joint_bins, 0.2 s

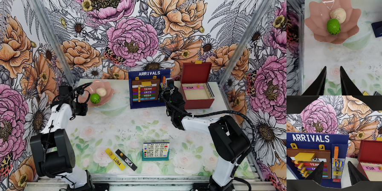R joints 31 106 58 47 23 -3, 485 -85 240, 99 14 1, 14 -99 5, 60. L joints 16 91 68 -37 12 19, 384 382 143, 53 -5 -85, -11 -99 -1, 29. Camera -140 58 887, 65 -2 -76, -1 -100 2

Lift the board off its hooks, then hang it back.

122 138 119 162 98 81 171 128 128 128 128 128 128 84
